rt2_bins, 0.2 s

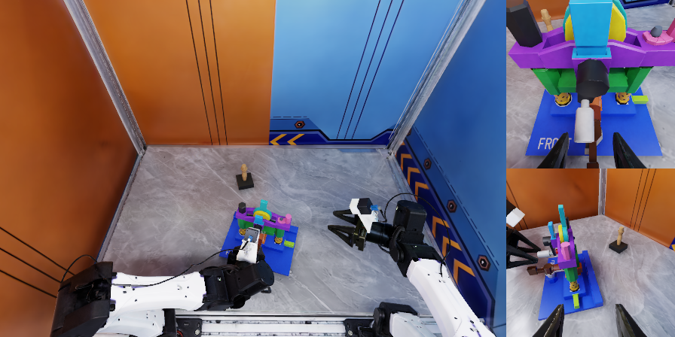R 246 -180 203, 46 86 -24, 88 -47 0, 46. L 196 59 126, 84 -22 -50, -27 -96 -3, 44. Camera -135 49 872, 66 1 -75, 1 -100 -1

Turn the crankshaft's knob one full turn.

0 128 128 128 128 128 128 130 135 128 123 129 128 129 130
